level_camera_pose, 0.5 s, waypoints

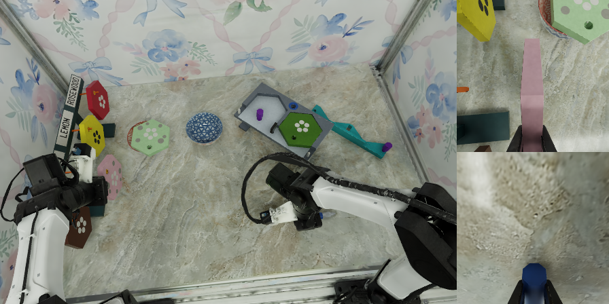R 195 830 225, 18 98 2, -15 1 99, 18. L -350 720 285, 5 83 55, 100 -6 1, 15. Camera 853, -2 88 47, 100 2 0
R549707306518598502485501599018 L413680321505583555600494501015

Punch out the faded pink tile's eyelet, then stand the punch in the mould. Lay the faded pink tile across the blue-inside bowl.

R549707306518598501485502599000 L425668323503568573593524473000
